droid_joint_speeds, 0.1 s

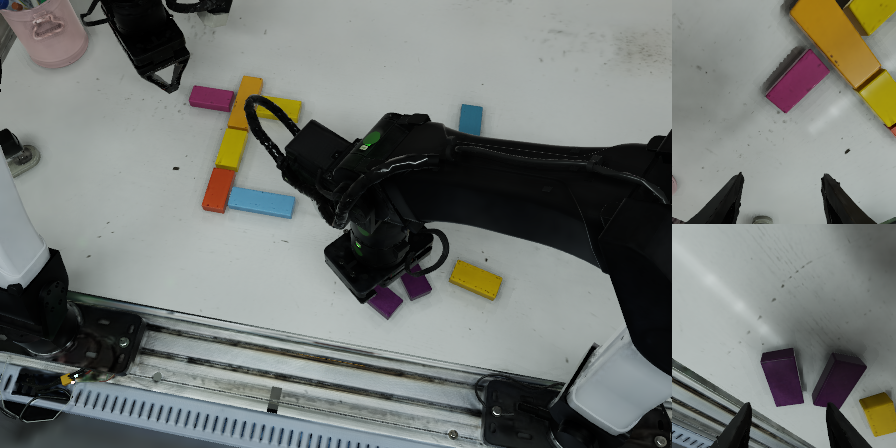R joints 60 98 61 -56 -1 14, 126 -61 55, -1 -4 -100, 75 -66 2, 51. L joints -8 110 84 -65 0 41, 347 262 90, -1 1 -100, -73 -68 0, 54. Camera -131 -61 720, 43 8 -90, 18 -98 0

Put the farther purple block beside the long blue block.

[-0.06, 0.06, -0.01, 0.06, -0.01, -0.24, 0.46, 0.00, 0.00, 0.00, 0.00, 0.00, 0.00, 0.41]
